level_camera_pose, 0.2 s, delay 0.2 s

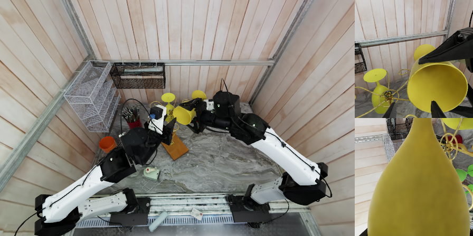R 28 442 383, -79 35 51, 23 93 -29, 79. L -30 430 348, 48 5 87, 87 -2 -48, 36. Camera 882, 0 78 63, 100 0 0
R507611346421535551523593471079 L493608337548505587587498452036

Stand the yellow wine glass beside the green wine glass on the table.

R508610345421535551522593471069 L493608337548505587587498452037
